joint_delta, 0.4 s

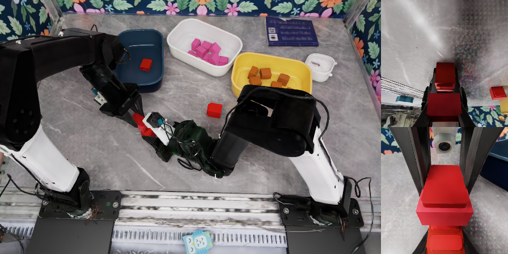R joints 68 129 45 65 6 1, 207 152 18, 45 83 -32, 88 -47 0, 32. L joints -11 94 60 -65 28 -71, 221 179 79, -24 -43 -87, 88 -48 -1, 31. Camera -133 20 693, 48 2 -88, 3 -100 0

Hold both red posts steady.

R500500500500500500498 L488496470540505481488
